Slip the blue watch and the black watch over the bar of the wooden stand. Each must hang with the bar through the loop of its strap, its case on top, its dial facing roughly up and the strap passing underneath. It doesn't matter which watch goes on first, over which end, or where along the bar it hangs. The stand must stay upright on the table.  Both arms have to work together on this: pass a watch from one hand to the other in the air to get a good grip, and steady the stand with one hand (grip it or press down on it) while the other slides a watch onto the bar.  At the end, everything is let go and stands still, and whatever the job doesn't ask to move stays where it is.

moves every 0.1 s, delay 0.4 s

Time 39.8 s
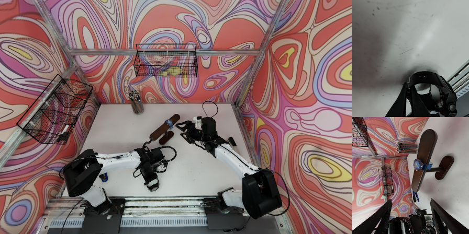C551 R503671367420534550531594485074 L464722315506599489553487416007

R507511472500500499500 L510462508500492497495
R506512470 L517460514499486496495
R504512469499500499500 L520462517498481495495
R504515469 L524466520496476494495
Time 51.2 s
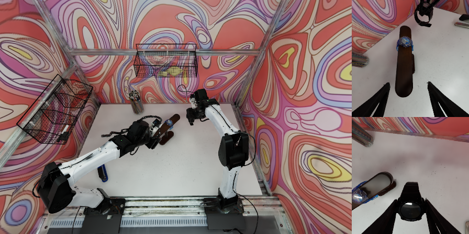C551 R523682400473587542595517525053 L471679363540567563573519434073

R498512485492498493490 L505498508507502496500
R497510486493499494490 L504502507505502496500
R495510487493499495490 L503507505504502497500
R495509488493499495490 L503508504503502497500
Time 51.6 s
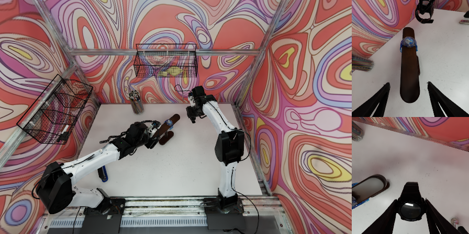C551 R525682403482589541595506529053 L469681366540561568571526434073

R497509489493499496490 L504506504503502498500
R499510489493500497490 L505504503502501498500
R501510488493500497490 L506503503502501498500
R501510488493500497490 L505503503
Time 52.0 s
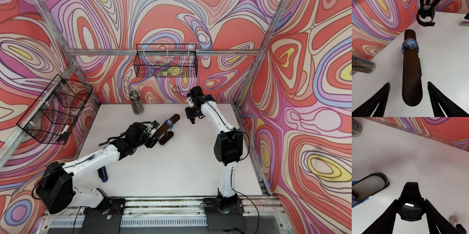C551 R523682402484590540595503531053 L468682367542558570570528435073

R501510488493500497490 L505504502
R500509490494500498490 L505504502
R500507492496500498490 L504505502
R500503495 L504505501
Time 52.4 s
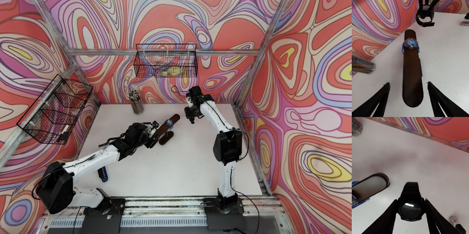C551 R523682402485590540595502531053 L468682367542558570570528435073

R501501498 L503503500
L502501499
hold
hold
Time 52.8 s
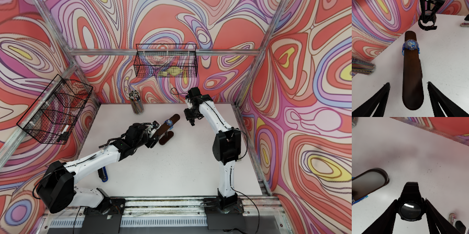C551 R523685400487593535595502531053 L469683368543556571570528435073

hold
L500506500
L500510501499499500500
L500513502
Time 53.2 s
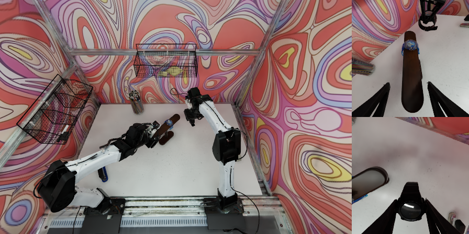C551 R523685399487593535595501531053 L469683368543556571570528435073

L500509502
L501506503501498499500
L501504503
L501506503
L500508503500497499500
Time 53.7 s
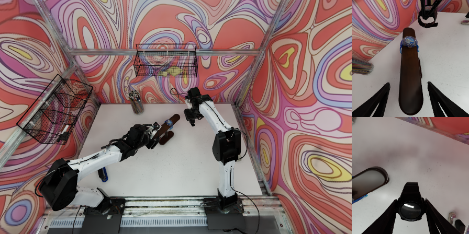C551 R523685399487593535595501531053 L469687368543557570570528434073

L500506504500497499500
L500503503500497499500
L500500502
L499499502
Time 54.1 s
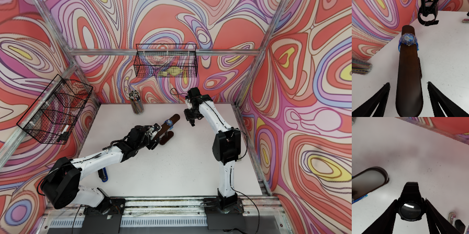C551 R523685399487593535595501531053 L469689368543557570570528435073

hold
L499500501500498500468
L499500501500498500468
L500500500500499500483
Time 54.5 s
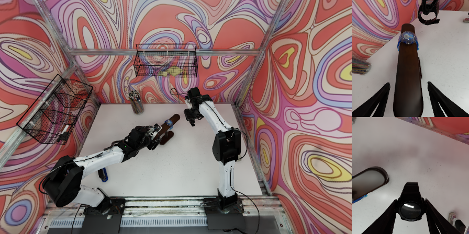C551 R523685400487593535595501531053 L470690369543557570571527435073

L500500500500499500494
L500500500500499500494
L500500500500500500494
L499500501500500500504
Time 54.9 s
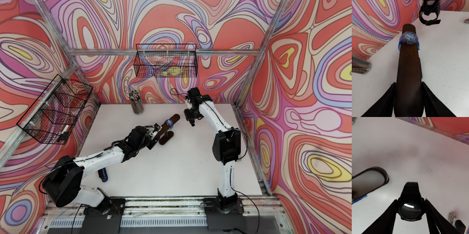C551 R523685400487593535595501531053 L470690369542556571572527436048

hold
L497500502500503500500
L496500504500507500500
L495500506500512500500
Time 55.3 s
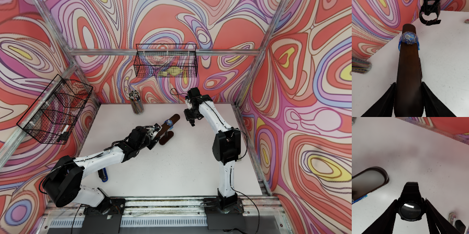C551 R523685400487593535595501531053 L470690369542556571572527436048

L493500507500515501500
L494500508501519501500
L495500509501521502500
L495500510501522502500
L496500508501522502500
L498500504501518502500
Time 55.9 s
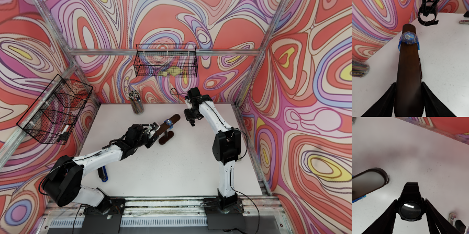C551 R523685400487593535595502531053 L468690371549556567567525430048

L499500502501516502500
L499501502500515502500
L498501503500515502500
L498501504500515502500
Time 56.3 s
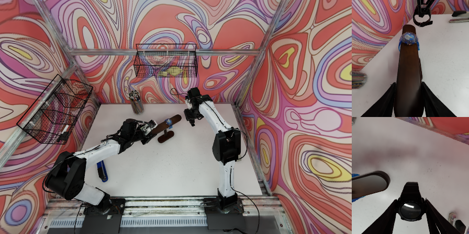C551 R523685400487593535595502531053 L465690376560555558554525420048

L498501502500515502500
L499501500499512501500
L500501496499509501500
L501501494498506501500
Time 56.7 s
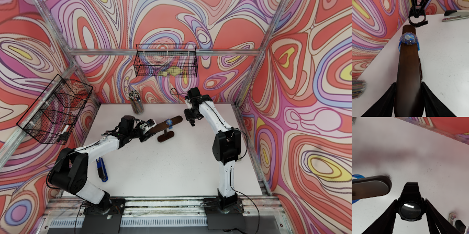C551 R523685400487593535595502531053 L464690378565555552545527415048

L502501494498505500500
L501501494498505500500
L502501494498505500500
L502501494497504500500
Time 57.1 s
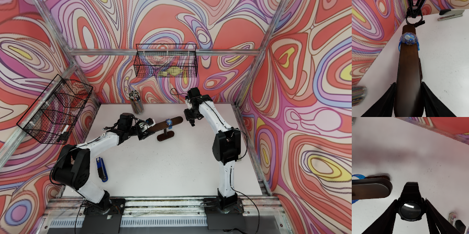C551 R523685400487593535595502531053 L463690380569555548539528412048

L502501495497503500500
L502501495498502500500
L502501496
L501501497
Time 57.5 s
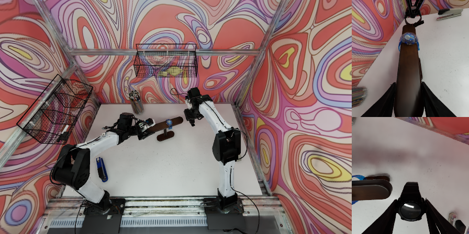C551 R523685400487593535595502531053 L463690380569555546537528411048

L500501498
L500501498
L500501498
L500501498
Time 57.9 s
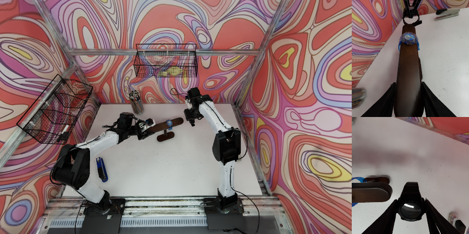C551 R523685400487593535595502531053 L463690379570556545535528410048

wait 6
R497500501500499501490
R494500502501498502490
R490501503502497502490
R486502504503497502490
R481502500502497502490
R477500497502497502490
R474499495501498502490
R474499494
R475499494
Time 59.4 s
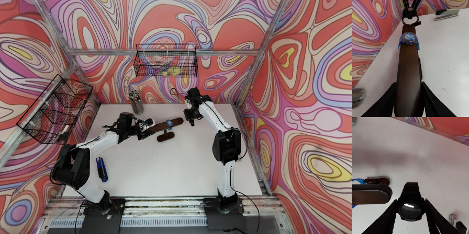C551 R521686400486592536595502532053 L463690379570556544535527410048

R476499494
R477499495
R480500496
R484500498
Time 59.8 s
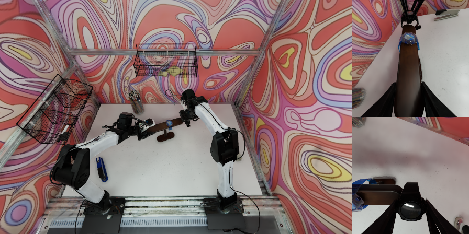C551 R514686398484592536594503535053 L463690379570556544535527410048

R487500499
R490500501
R490501501502501500490
R489502502
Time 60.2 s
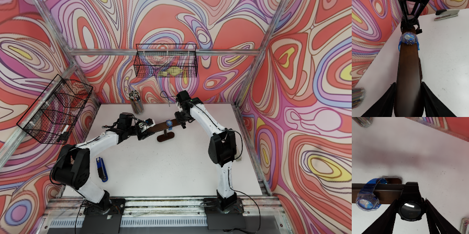C551 R507686395483592535594504535053 L463690379570556544535527410048

R488503501503500501490
R489504500
R492504501
R495500502
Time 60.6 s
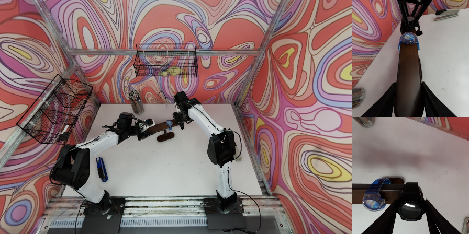C551 R505686394483592536594504534053 L463690379570556544535527410048

R496500501
R496500500
R496500500
R496500500
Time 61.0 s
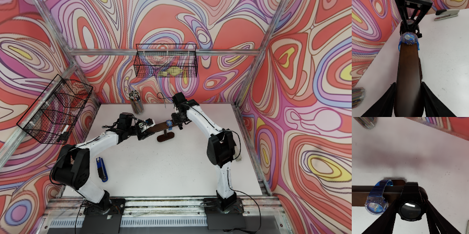C551 R503687394483591537594504534053 L463690379570556544535527410048

R497500500
hold
hold
hold
hold
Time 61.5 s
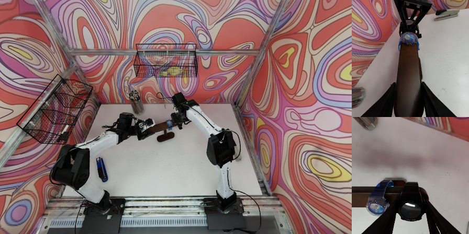C551 R502687394483591538594504534053 L463690379570556544535527410048

R500500500500500500514
R500500500500500500510
R500500500500500500508
hold
hold
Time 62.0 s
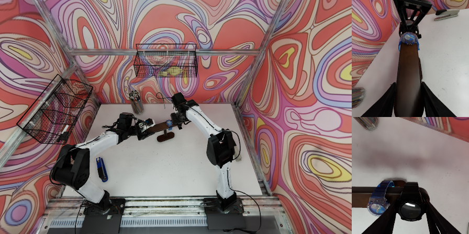C551 R502687394483591538594504534053 L463690379570556544535527410048

hold
hold
R502493498 L500500501500500500514
R503485496 L500500501500500500513
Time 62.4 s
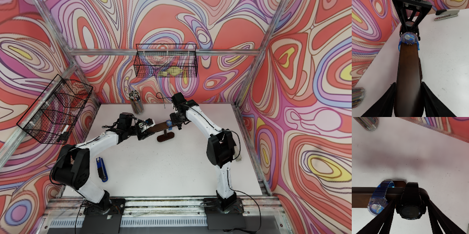C551 R502687395482591538594504534062 L463690379570556544535527410048

R508474497 L500496501501500499524
R513463498 L501491504503500499515
R518463501 L501481502504500499508
R523470501 L501472499504500499500
R521484500498499498500 L501464499505500498500
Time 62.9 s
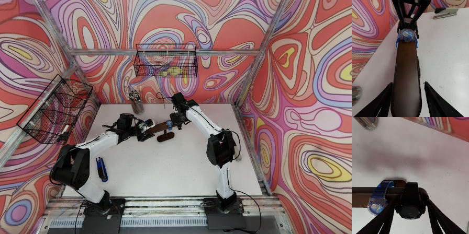C551 R502686394483591538594504534062 L462691377569558542535524409064

R514493498497499498500 L501460500506500498500
R506500496497498498500 L501463502506500498500
R503500496498497499500 L501469502505500498500
R502499498 L502477504504500498500
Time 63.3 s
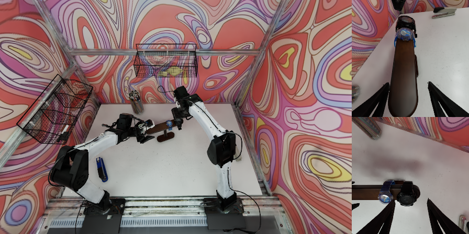C551 R507674396483589541595503532062 L462689375569560541535522409075

R501499499 L502479504504500498500
L502478505505500498500
L502475505506500498500
L502472506506500498500
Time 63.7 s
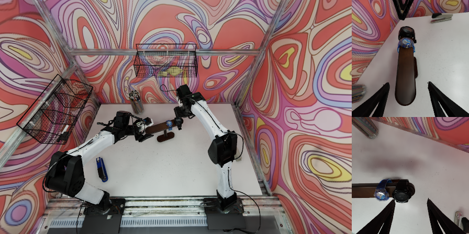C551 R508674395484590540595503532062 L461683373569559542535523409075

L501471506507500498500
L501474506506500498500
L501478506506500498500
R501502501 L502481507506500498500
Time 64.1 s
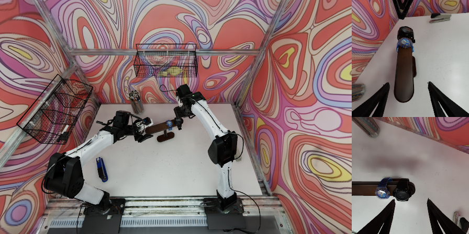C551 R508673395483590539594502535062 L461682372569560541535522409075

R501502501 L502482508506500498500
R501502501 L502482509506500498500
R501502501 L502482509507500498500
L502481510507500498500
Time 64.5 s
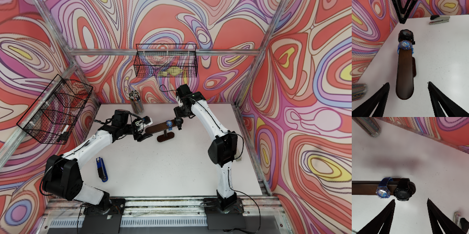C551 R508673395483590539594503535062 L461679372569560541535522409075

L502484509506500498500
L502487507505500498500
L501493504504500499500
L501497502
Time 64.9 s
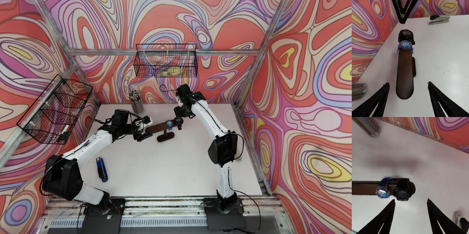C551 R508673395483590539594503535062 L461678372569560541535522409075

hold
hold
L500502499
L500502499
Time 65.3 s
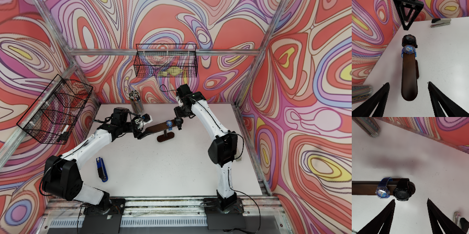C551 R508673395483590539594503535062 L462675374570556544535526410075

L500502499
L500502499
L500502499
L500502499
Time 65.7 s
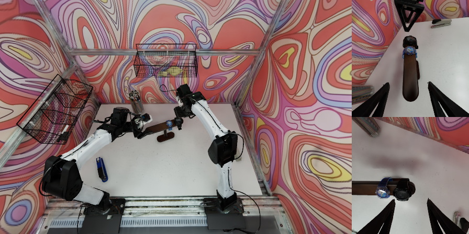C551 R508673395483590539594503535062 L462674374570556544535527410075

L500502499
L499502499
L499502499
L500502499
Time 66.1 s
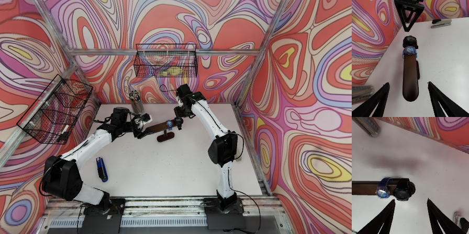C551 R508673395483590539594503535062 L462674374570556544535527410075

L500502499
L499502499
L500502499
L500502499
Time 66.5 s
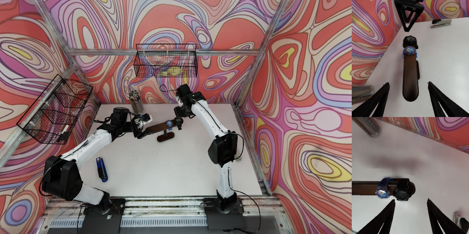C551 R508673395483590539594503535062 L462674374570556544535527410075

L500502499
L500502499
L499502499
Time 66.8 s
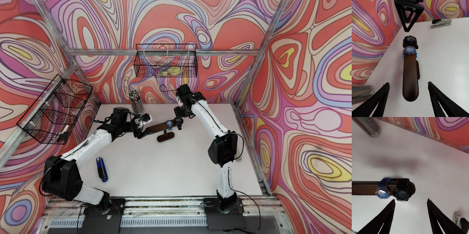C551 R508673395483590539594503535062 L462674374570556544535527410075

done
